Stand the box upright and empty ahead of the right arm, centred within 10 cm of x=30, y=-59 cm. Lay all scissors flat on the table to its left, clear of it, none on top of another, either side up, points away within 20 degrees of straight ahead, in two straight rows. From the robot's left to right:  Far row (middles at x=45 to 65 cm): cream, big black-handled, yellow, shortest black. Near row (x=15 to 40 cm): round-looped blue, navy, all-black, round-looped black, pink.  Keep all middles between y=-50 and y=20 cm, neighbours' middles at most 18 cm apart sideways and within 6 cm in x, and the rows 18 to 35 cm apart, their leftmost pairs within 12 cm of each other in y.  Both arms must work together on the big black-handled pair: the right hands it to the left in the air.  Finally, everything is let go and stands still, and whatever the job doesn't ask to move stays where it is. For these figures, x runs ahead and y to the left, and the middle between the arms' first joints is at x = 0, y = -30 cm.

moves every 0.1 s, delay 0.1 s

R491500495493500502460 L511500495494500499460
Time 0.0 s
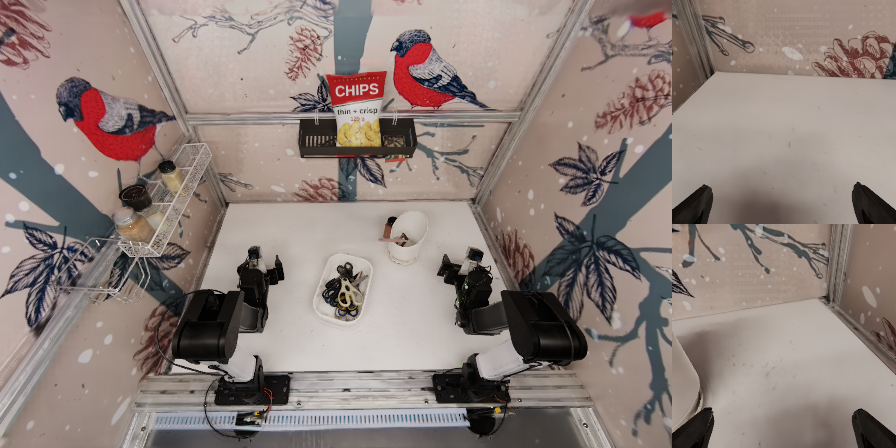C549 R603690376520522596597507478087 L436692377489525596599499512086

R483499489485499504460 L522501491489500499460
R476498484479500506467 L533499487484499498476
R476502482474501507487 L535501485480497498500
R478519478467503507493 L532511480474495498500
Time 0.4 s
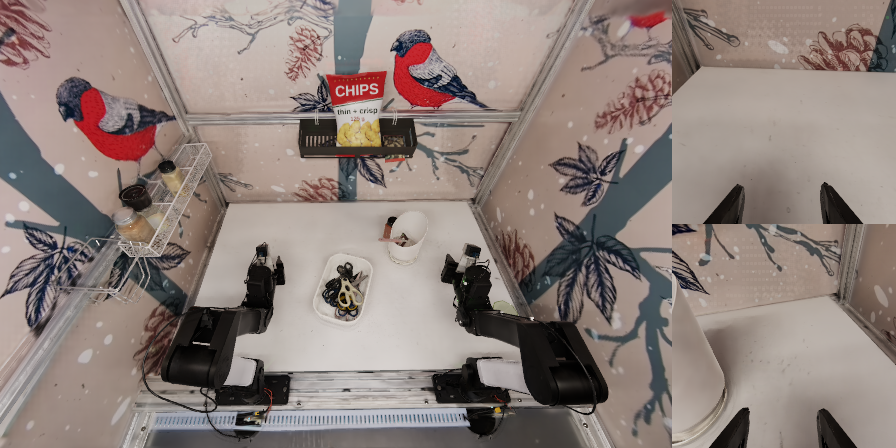C549 R597684374515527595598509482038 L446689376493531595600498508045

R479530473462504506500 L529519475470494499500
R480529469461504506500 L527522472469493500500
R481521468463504506500 L527520471469493501500
R482515467466504506500 L527516470470493501500
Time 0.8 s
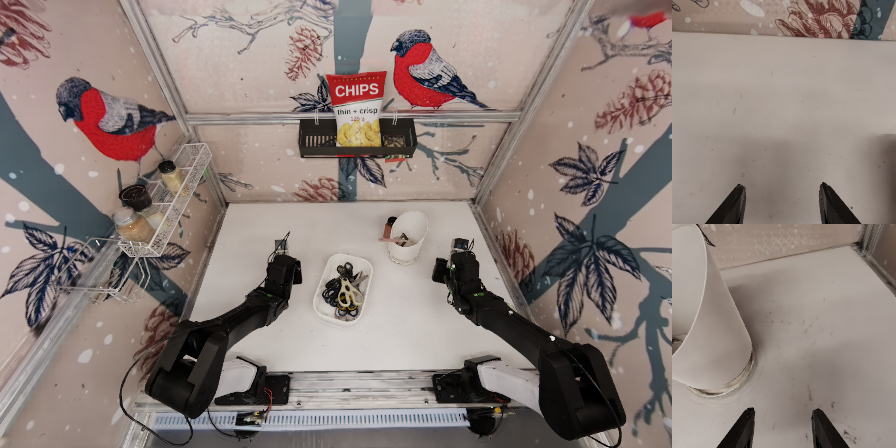C549 R587686370510555583598510482034 L460689372495552585600498507044

R481512467467504505500 L526516470471492501500
R479514466466504505500 L525517468471492502500
R478513466466503505500 L525516467471493502500
R477510465467503506500 L525513468472493503500
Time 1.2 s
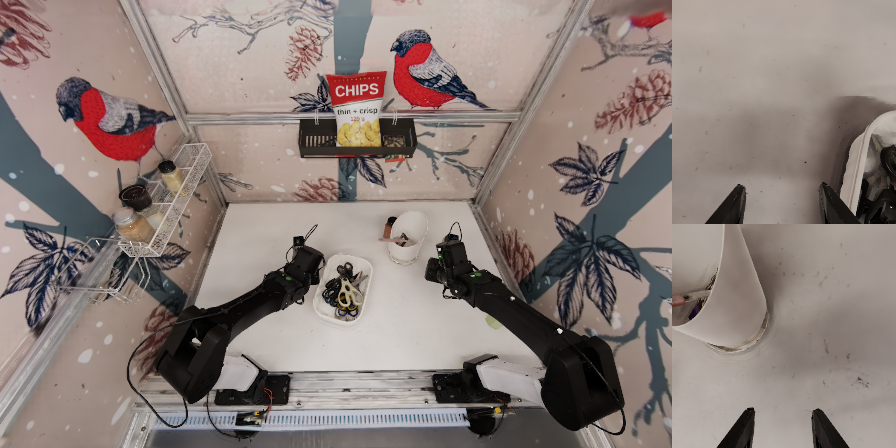C549 R579686365506576564597510478034 L474690366495572569600498509044

R477507465468503506500 L526511469472494502500
R476506464468502506500 L528510467472494502500
R475504464468502506500 L529510466471495501500
R475503464468502506500 L530509465471495501500
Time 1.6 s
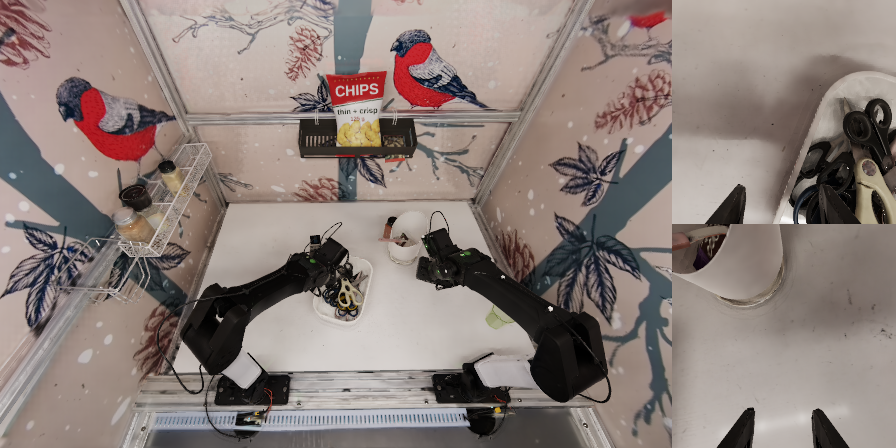C549 R570687359500591541596510476034 L486691361494586551599500512044

R475502464468502506500 L529508464471496502500
R477501465470502506500 L529507463471496502500
R481500466473501505500 L526507464472496502500
R487499472479501503500 L515506469477497503500
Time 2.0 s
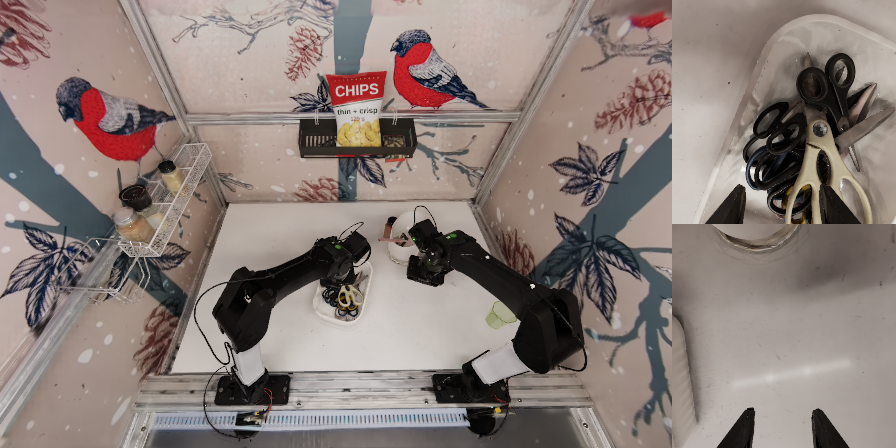C549 R561687353493598516596511473034 L500691356495595530599501513044

R494499478485501501500 L510505470480497504500
R499499483490501499500 L508504472482497504500
R501499487493501499500 L510503475483498504500
R501499490495501498500 L508503478485498504500
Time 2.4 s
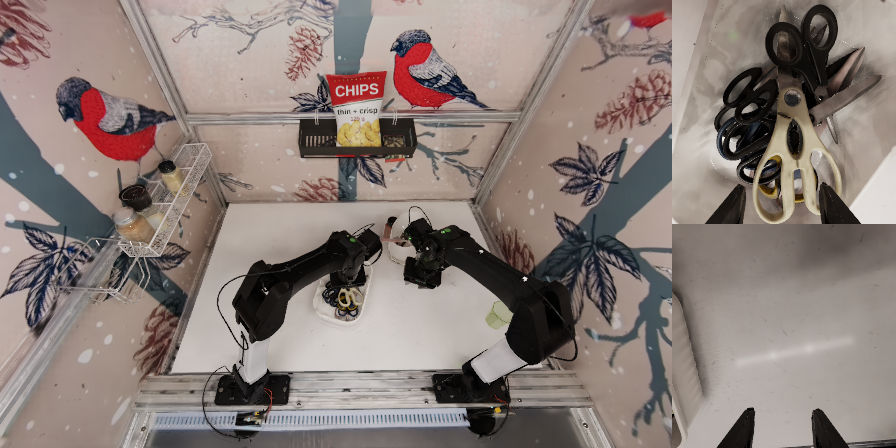C549 R559687350490599506595511472034 L507692352496599515599502515044

R501498491495501499500 L504503479486498504500
R502498492496501498500 L501504481488499504500
R502499493496501498500 L500506482490499504500
R501500496 L500507483491499504500
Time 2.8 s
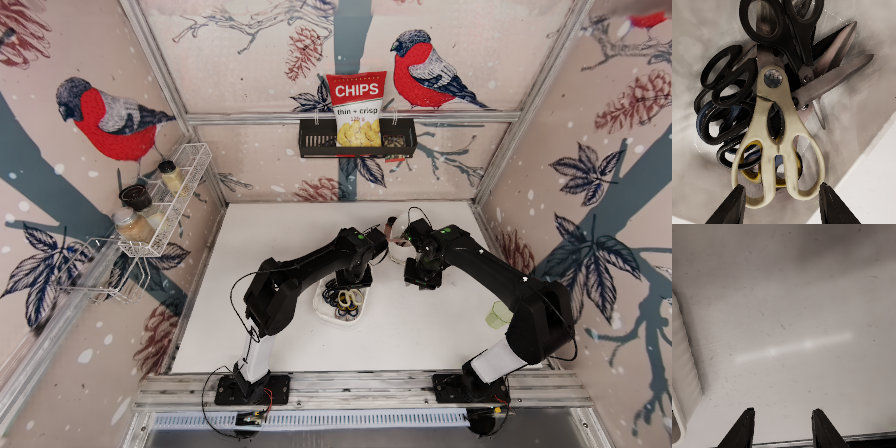C549 R559687348491600503595510471034 L511692349497600506599502515044

R501500497 L500508484492499504500
L501507486492499504500
L498505488493499504500
L497503489494499504500
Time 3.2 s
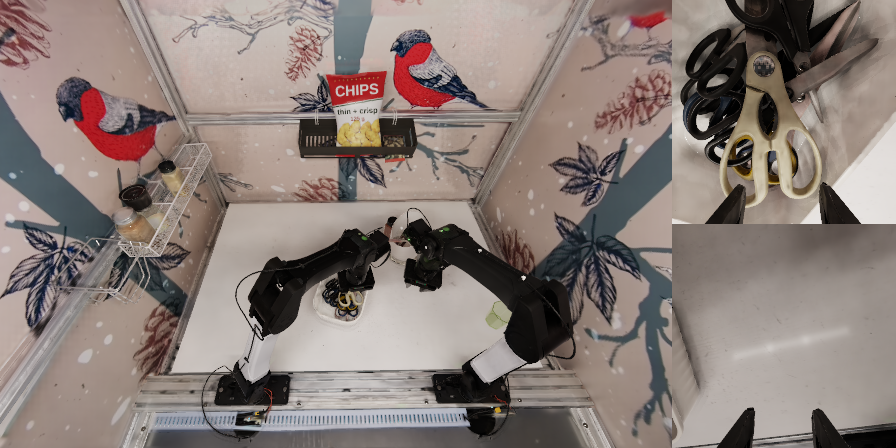C549 R559687347492600500595508470034 L513694348497600502599503515044

L495501489495499504500
L494501490496499504500
L494501490496499505500
L494501490496500505500
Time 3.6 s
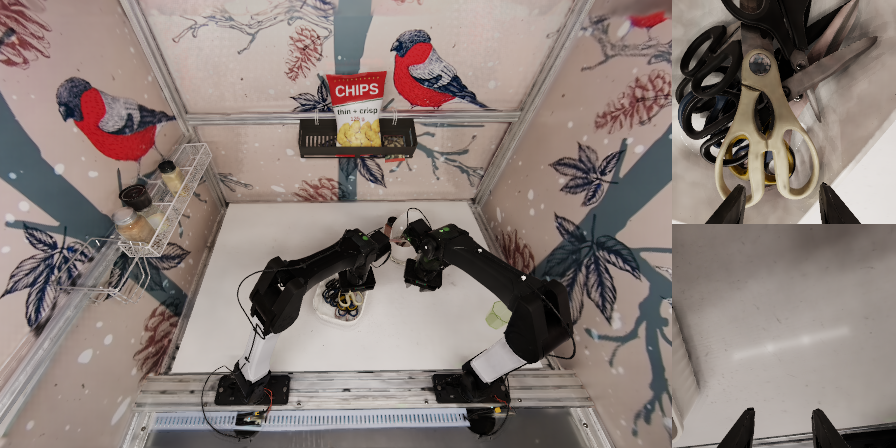C549 R559687347492600500595508470034 L513695347497600501599503516044

L495501491496500504500
L495501494497500503500
L496501497
L498500499
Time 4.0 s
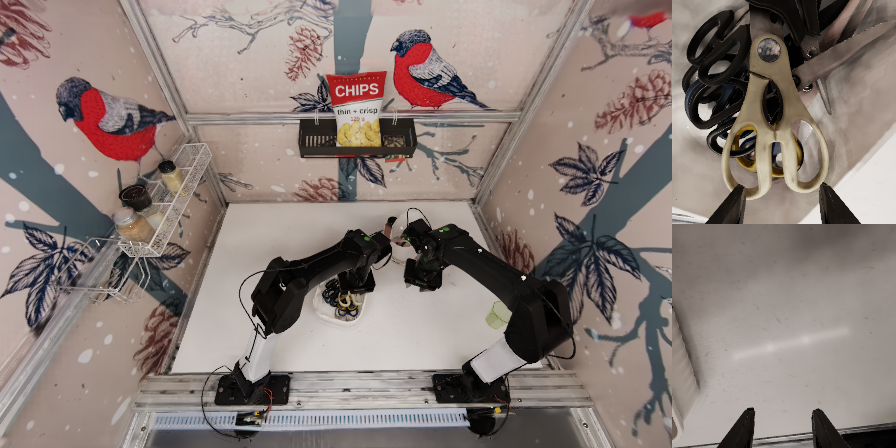C549 R559687347492600500595508470034 L512695345493600498599507515044

hold
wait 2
L500508500
L500515499501499500500
L499521499
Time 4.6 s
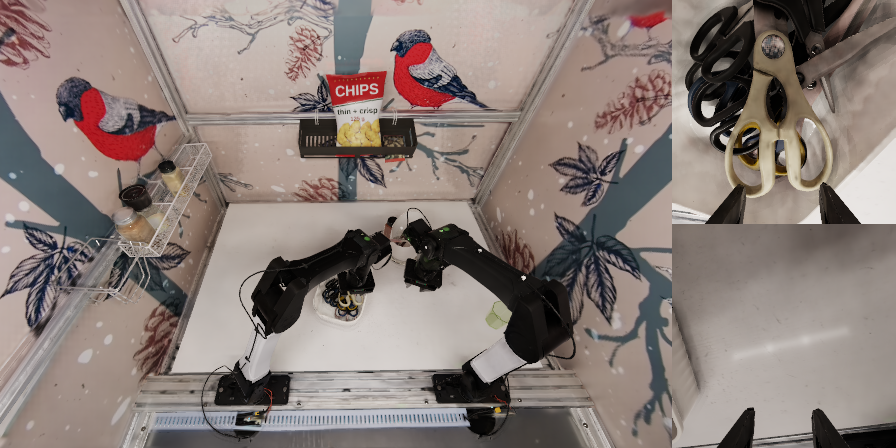C549 R559687347492600501595508470034 L512695345493600497599508515044

L498523498
L500519500
L501516501
L501513501
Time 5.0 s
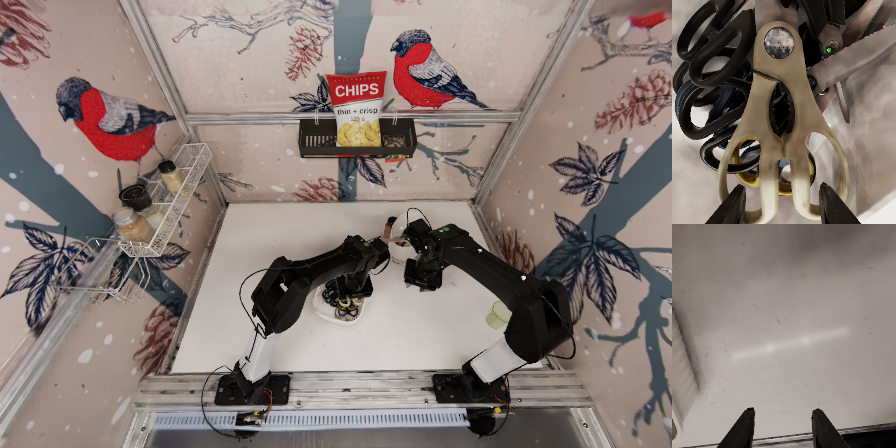C549 R559687347492600501595508470034 L510701344492600497598509516044

L500511500501500500500
L500508500
L500507499
L499506499
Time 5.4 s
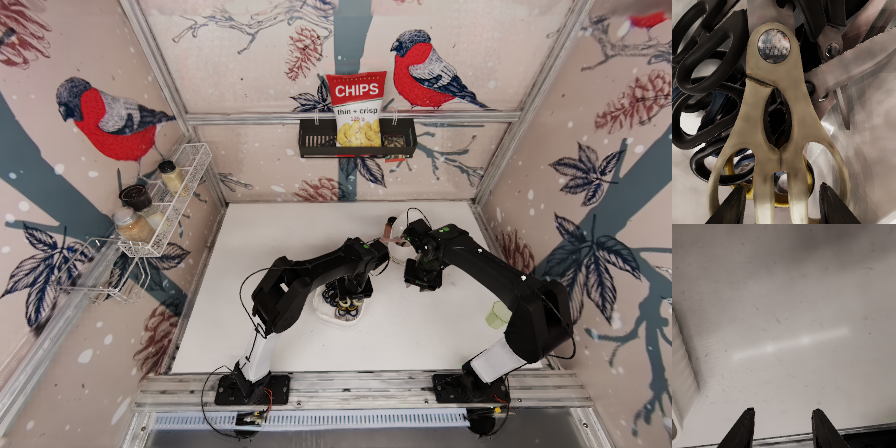C549 R559687347492600501595508470034 L511703344493600497598508517044

L499505499
L498505499
L498505499
L499504499500501501460
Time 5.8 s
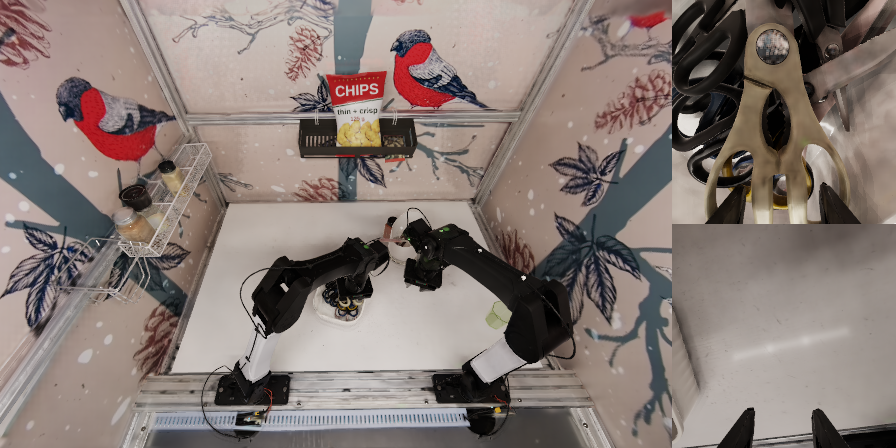C549 R559687347492600501595508470034 L511703344493600497598508517044

L500502500500501500460
L500501500500500500469
L500501500500500500469
L500501500500500500469
L495495498497503500490
L490490496493506501490
L486483491490510500490
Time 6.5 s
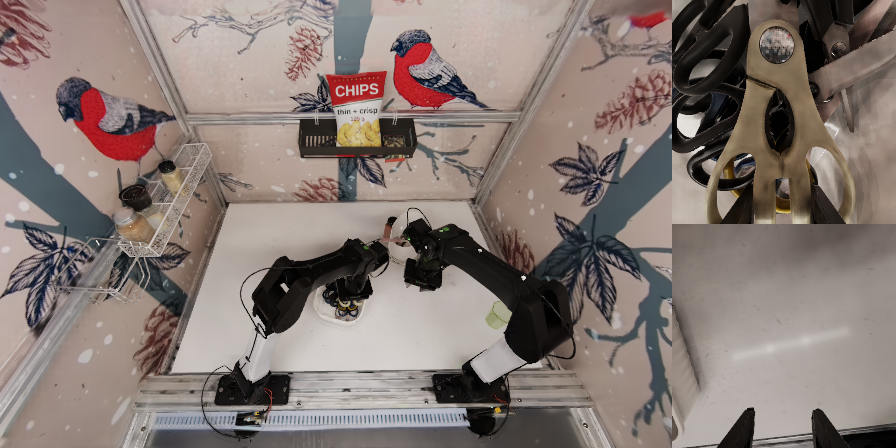C549 R559687347492600501595508470034 L510704344492600497598508516032

L484476486487513499490
L488473478489510498490
L492471469493506499490
L494470463495503499490
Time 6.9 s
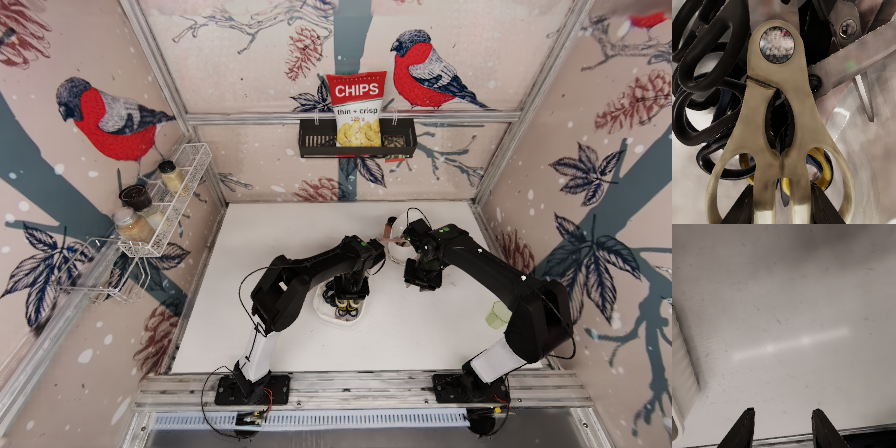C549 R559687347492600501595508470034 L508702342491599490599509505032

L496470462497501499490
L497473468
L498474476505498498490
L497474480512497498490
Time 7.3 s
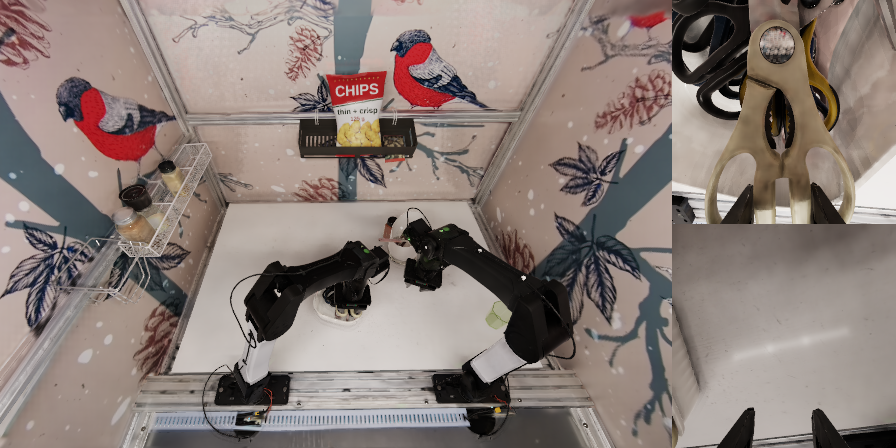C549 R559687347492600501595508470034 L508697331490599487600510501032

L497472484520498499490
L498471491526498498490
L499477500521496498490
L497483507514495498490
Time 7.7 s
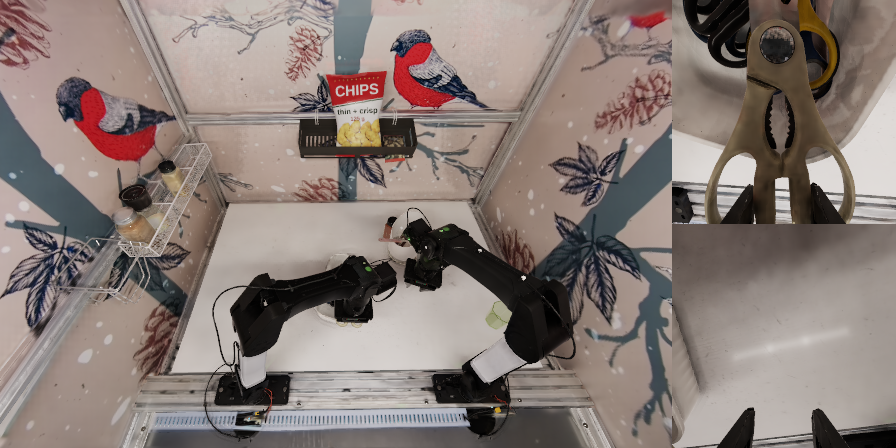C549 R559687347492600501595508470034 L508693323489599501599511500032

L498487511509495498490
L497488510506496498490
L496488508505497498490
L496489507504498498490
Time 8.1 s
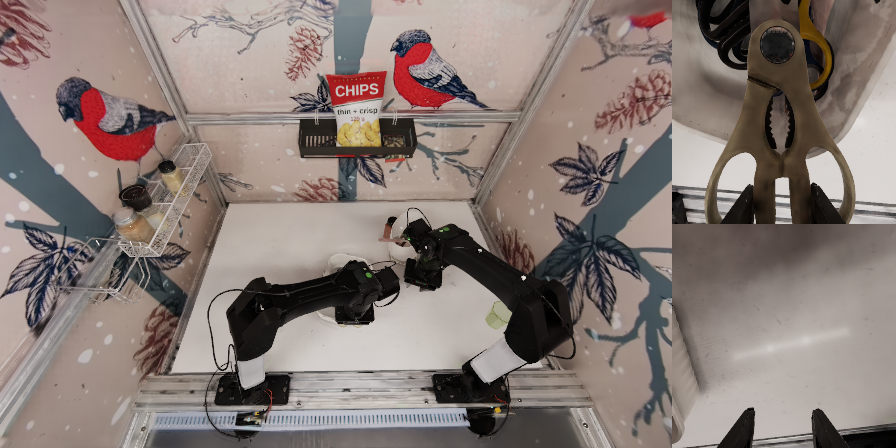C549 R559687347492600501595508470034 L508692324489599508599511503032

L497489506503498498490
L498491504502499498490
L499494501
L500497500
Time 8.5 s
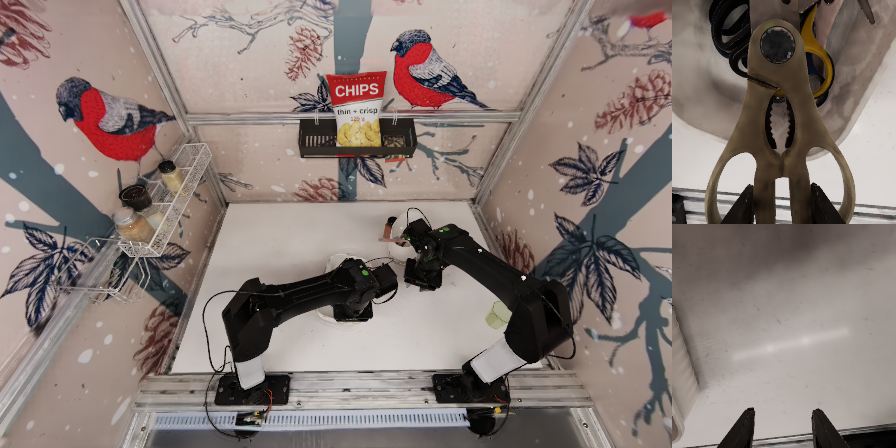C549 R559687347492600501595508470034 L507690325491599511599509505032

hold
hold
hold
hold
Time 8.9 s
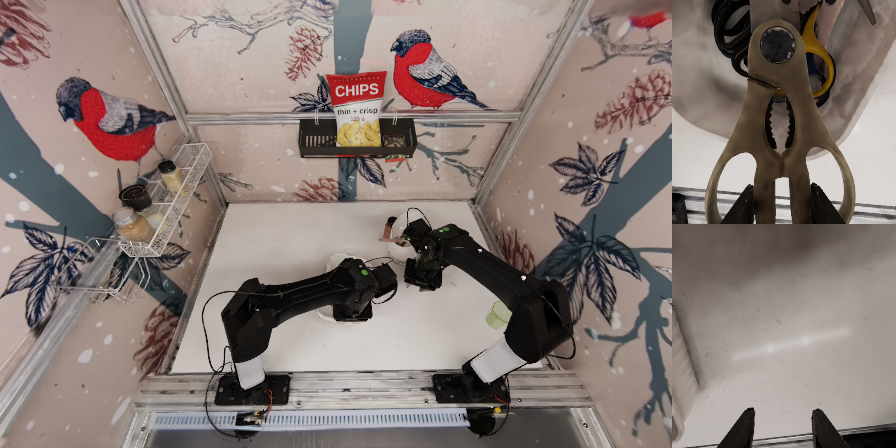C549 R559687347492600501595508470034 L507689325490599510599509505032

hold
hold
hold
hold
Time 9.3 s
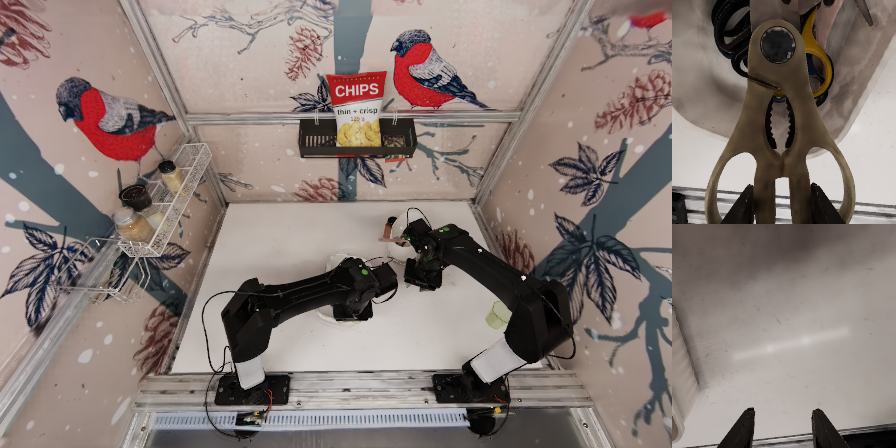C549 R559687347492600501595508470034 L507689325491599511599509505032

hold
R490501502 L492502508500501499490
R480501504 L484504516
R469502506 L475506524501502498490
R465507507 L471508527501503498490
R464511507498503499500 L471509527502505497490
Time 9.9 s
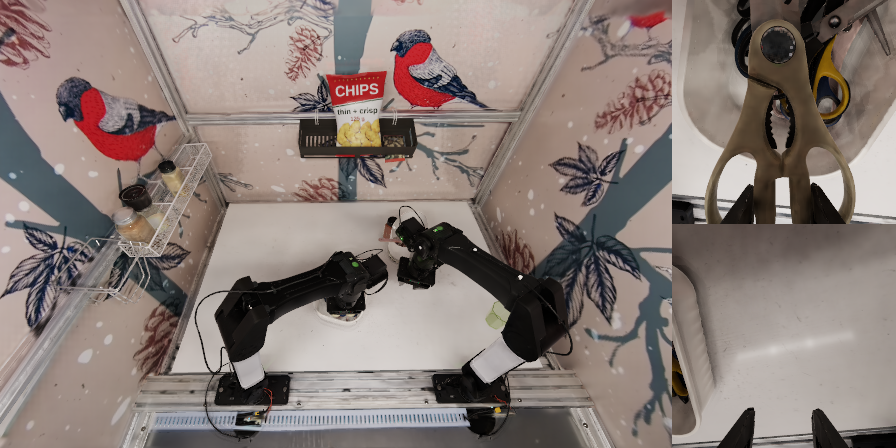C549 R552685348490599503596510474034 L501689331491599511599508508032

R465511507498504499500 L474509529502506496490
R465510508498504499500 L475510529502507496490
R464509509498505498500 L476510530502507496490
R464511509498504498500 L476510529502508496490
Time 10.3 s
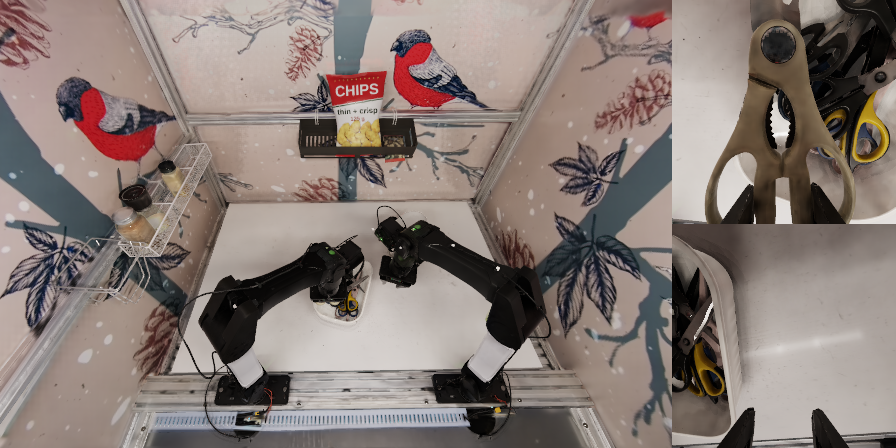C549 R539686350490599503596511474034 L490691341493599513599506508032

R466513507497504497500 L477510529502508495490
R475516504497504497500 L477509529502508495490
R484519502497504496500 L478509530502508495490
R495517500497504496500 L478510530502508495490
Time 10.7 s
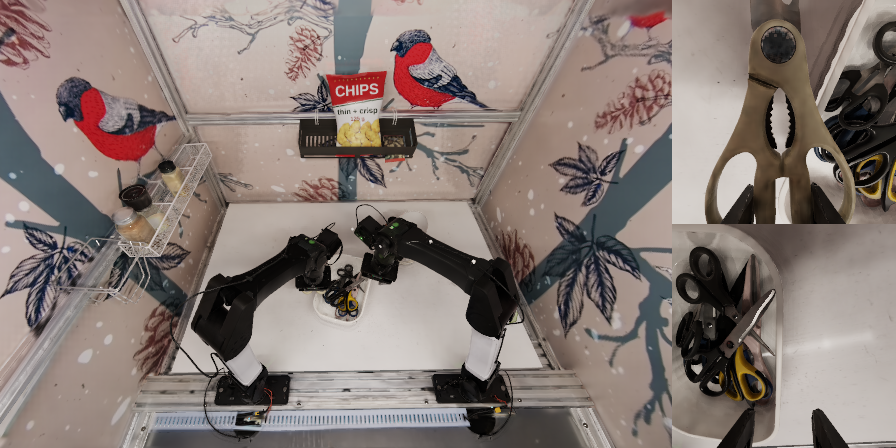C549 R527687353489599503596512473034 L480692351495599514600504507032

R499513501498503497500 L479512530502508495490
R500510503498503498500 L479515530502508495490
R500510502498502498500 L479518530501508495490
R500510502498502498500 L479521531500508495490
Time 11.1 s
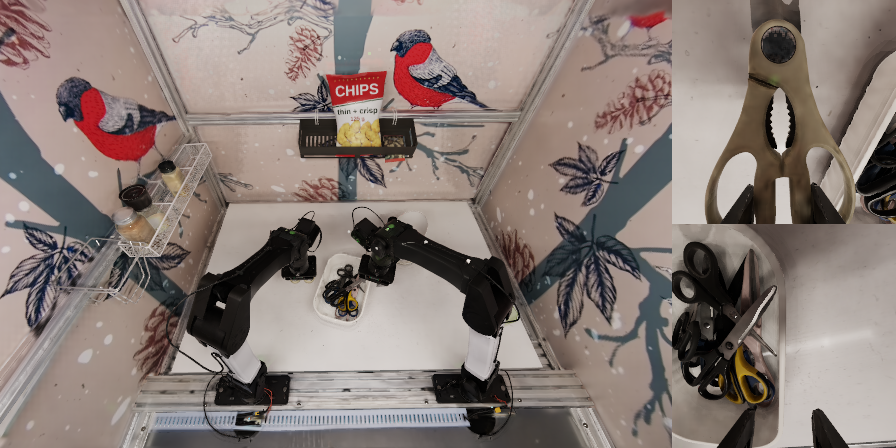C549 R526688352490599503595511472034 L469693360499599517600500505032

R501510502498502497500 L480521532501508495490
R501509502498502498500 L481518534502508495490
R501506501 L482514538504508494490
R501502501 L482512541505508494490
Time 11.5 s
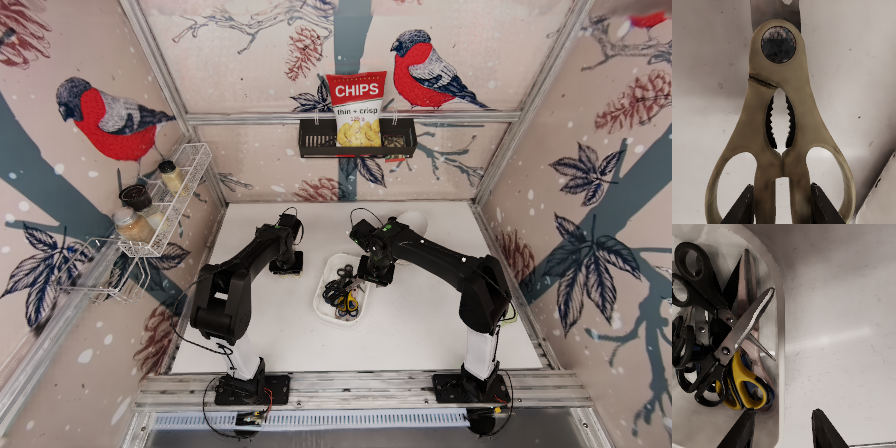C549 R526690353491600501595509471034 L459698368500599515600499503032

L481513541505508494490
L482517538504508494490
L484519535504507494490
L492517527503507495490
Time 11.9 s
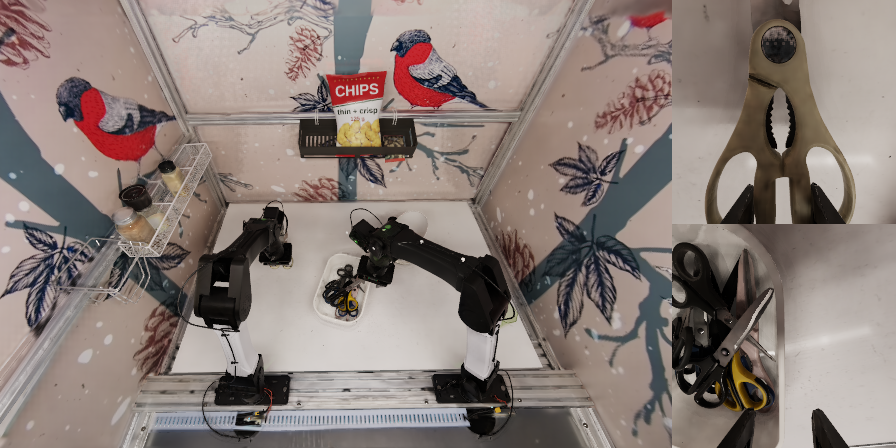C549 R526690353492600501595508470034 L449701378503598517600496501032

L499520521503506495490
L503521517504506495490
L504523515504505495490
L504524513503504496490
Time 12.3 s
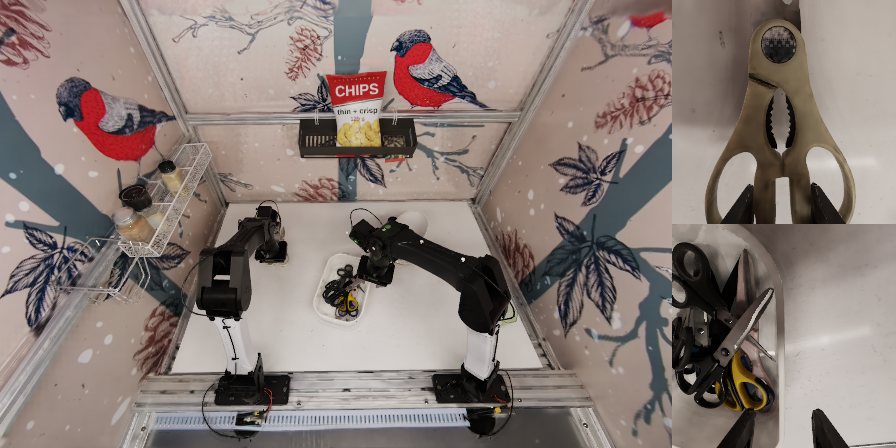C549 R526690353492600501595508470034 L446704383505598519600495498032

L504522509501503496490
L504523505500503496490
L505522503500503496490
L506522503501503496490
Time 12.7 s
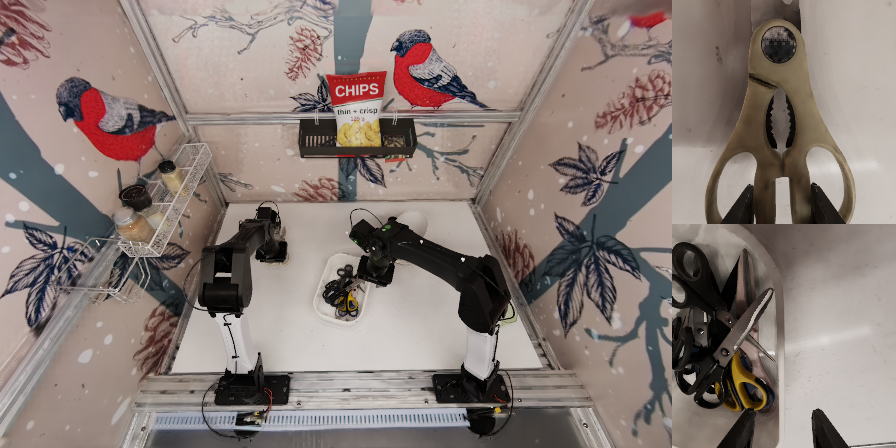C549 R526691353492600501595508470034 L445707385506598520600494497032

L506523502500503496490
L506523502500502496490
L506523502500502497490
L506520502500502497490
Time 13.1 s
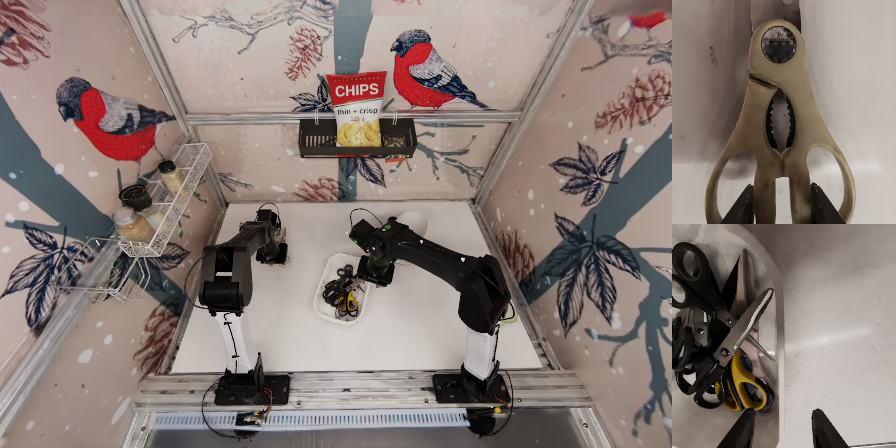C549 R526691353492600501595508470034 L445710385506598520600494496032

L506517502500502497490
L506515502500502497490
L506514501500502497490
L506515500500502497490
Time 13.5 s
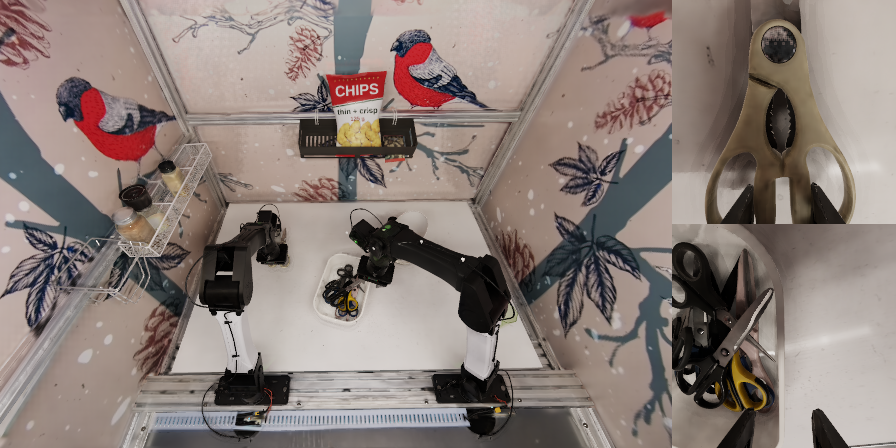C549 R526691353492600501595508470034 L445711386507598521600494496032

L505513500500502497490
L504508500500501497514
L503502502501501498509
L502500502501501499508
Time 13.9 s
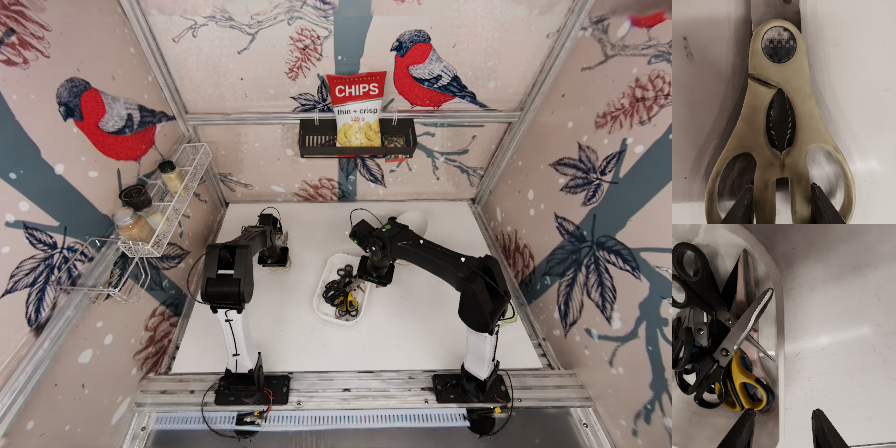C549 R526691353492600501595508470034 L446715385509598520600492495037

hold
L499502498
L499502498
L499502497
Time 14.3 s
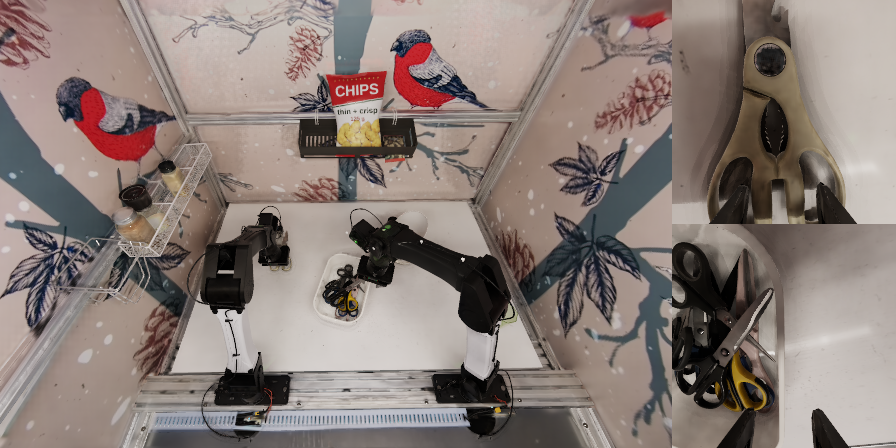C549 R526691353492600501595508470034 L447714386510597521599491494041

L498502497
L499501498
L499501498
L499501498
L498501498
L499501498
L499500498
hold
R499510503 L500496499
R498521507 L500492499
R497532508501500499500 L500484499
R498540506 L499477499
R499536504 L500465501
R498529503 L500454504503499501500
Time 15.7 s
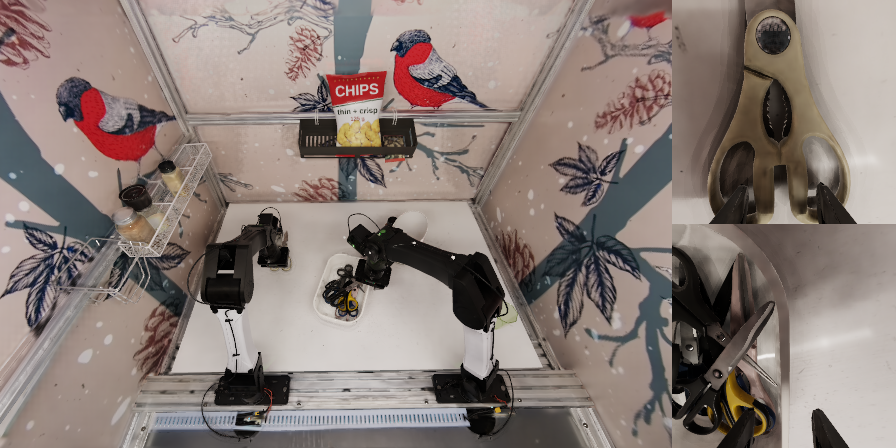C549 R525699354493600501595507470034 L446714384509598516600492495041

R498517503 L503445503505498503500
R499510502 L504441500505497504500
R500506501 L509442495505496505500
R502506499 L513447491504496504500
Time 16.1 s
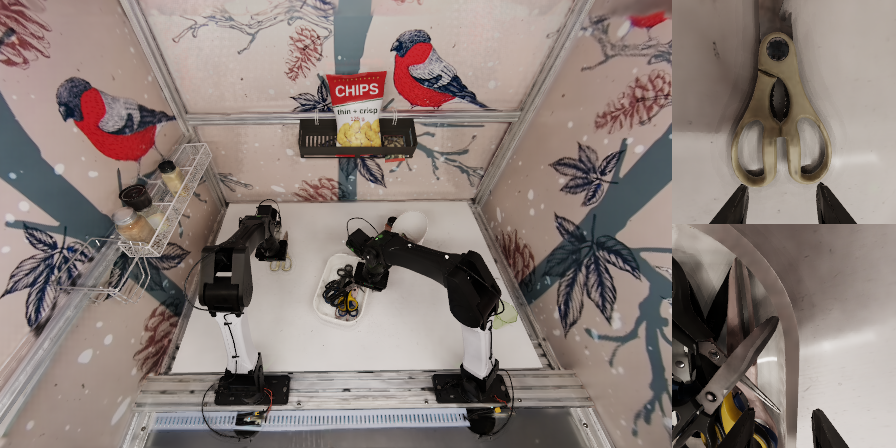C549 R524703355492600502595508470034 L446703384505598517600495496041

R503506498 L511460491503496503500
R503506498 L509464491503495503500
R503505498 L507467493503495502500
R502504498 L507469495505496502500
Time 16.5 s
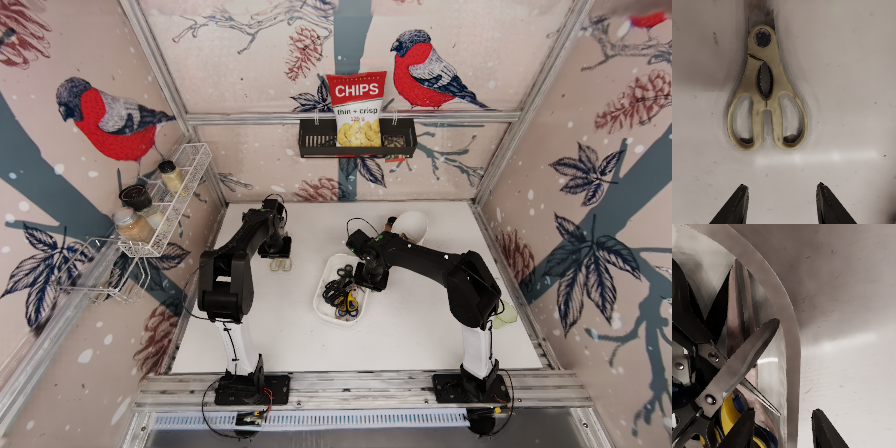C549 R524704355492600502595508470034 L450696380501599515600499497041

R501502499499500500466 L506471500506497501500
R501501499499500500466 L504475502507497500500
R500501500500500500488 L502478504506497499500
L502479505507498499500
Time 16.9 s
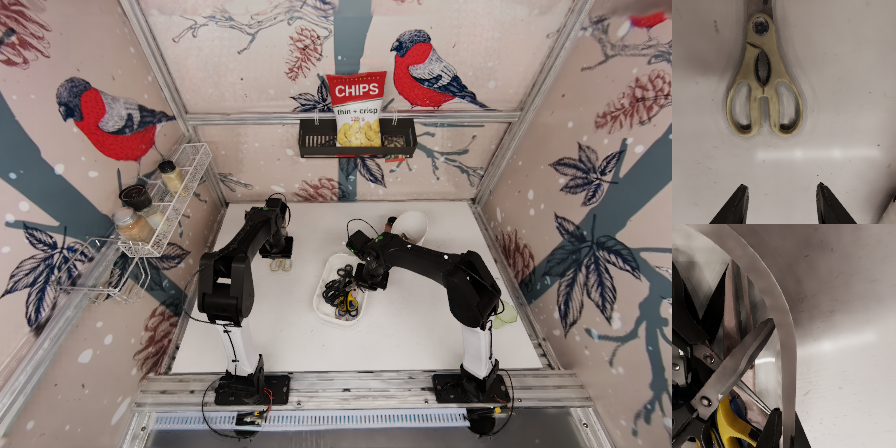C549 R525704355492600502595508471002 L451693378499599514600501499041

L502479506507498499500
L503479507507498499500
L503481506507499499500
L502487504505499499500
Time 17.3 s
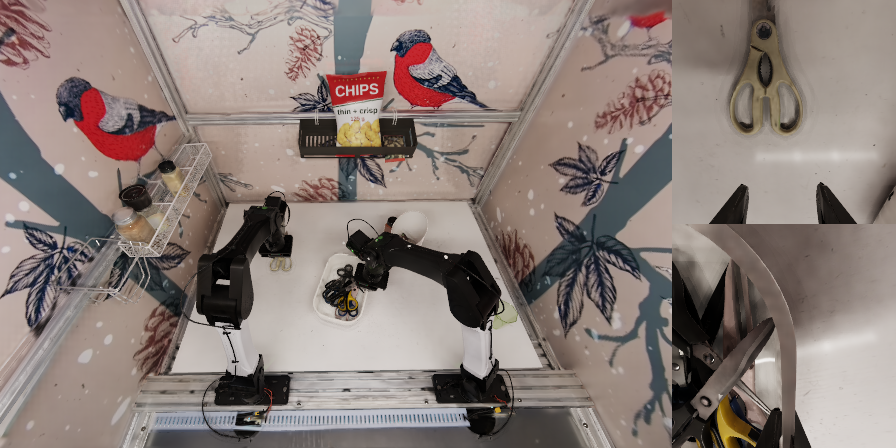C549 R524704355492600502595508471002 L451690379499599517600501500041

L501495502
hold
R501496499 L500503500
R501492499500500501499 L500503500
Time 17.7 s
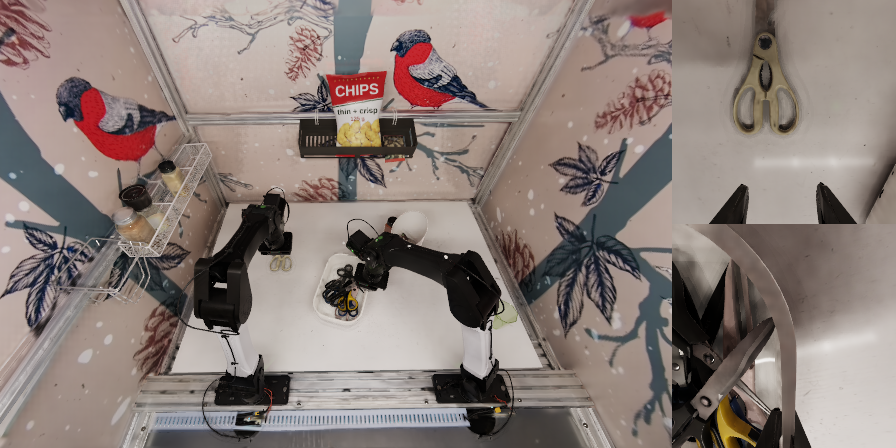C549 R524704355492600502595509471002 L451687379500598520600500501041

R501490499 L500503500
R501488499500500502499 L500503500
R501485499 L500503500
R501482499501500503499 L500503500
R501479499501500504499 L500503500
R501478499501500504499 L500503500
R501479499501500504499 L500503500
R501479499501500504499 L500503500
R501480499501500503499 L500503500
R501480499501500503499 L500503500
R501480499501500503499 L500503500
R500481499501500503499 L500503500
R498482500501500504499 L500502500
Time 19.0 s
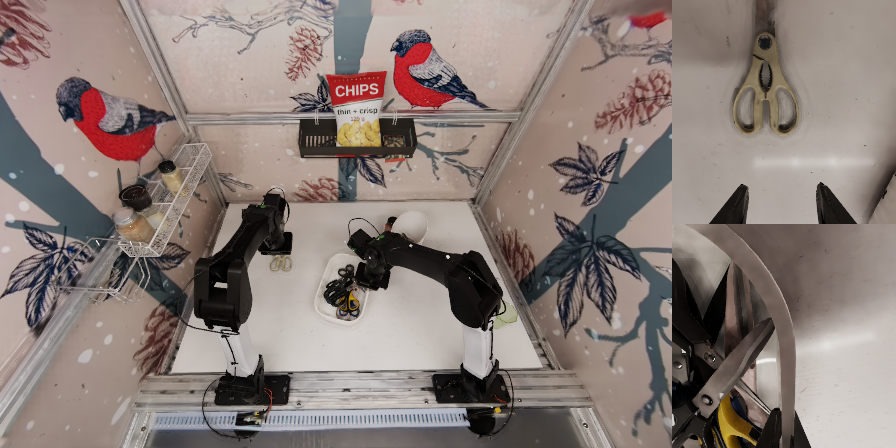C549 R526703355493600501595507470002 L451688379500598520600500501041

R493485502502500505499
R489488505503499506499
R486490507504499507499
R486491508504499507499
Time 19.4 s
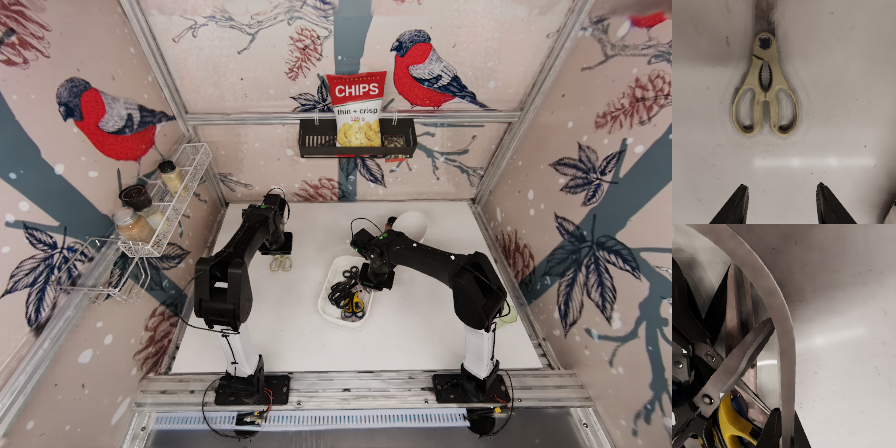C549 R529701353495600499595504469002 L451688379500598519600500501041

R487493507504500506499
R490496506503500505499
R494498504502500503499
R497500502
